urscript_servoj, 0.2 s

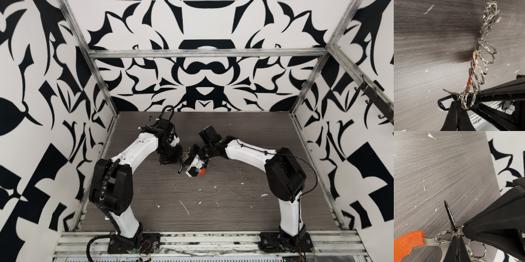R joints 42 116 86 -25 -37 -105, 310 101 120, -5 76 -65, 39 62 69, 1. L joints -16 99 76 -55 24 -18, 311 133 123, 1 -44 -90, -2 -90 44, 3. Camera -128 61 899, 63 -1 -78, -1 -100 1
servoj([0.7300, 2.0292, 1.5029, -0.4285, -0.6409, -1.8327]) # right
rq_move(251) # right
servoj([-0.2779, 1.7339, 1.3268, -0.9653, 0.4173, -0.3155]) # left
rq_move(248) # left

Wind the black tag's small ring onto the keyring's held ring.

servoj([0.7304, 2.0284, 1.5017, -0.4220, -0.6291, -1.8241]) # right
rq_move(254) # right
servoj([-0.2781, 1.7419, 1.3313, -0.9767, 0.4114, -0.3223]) # left
rq_move(255) # left
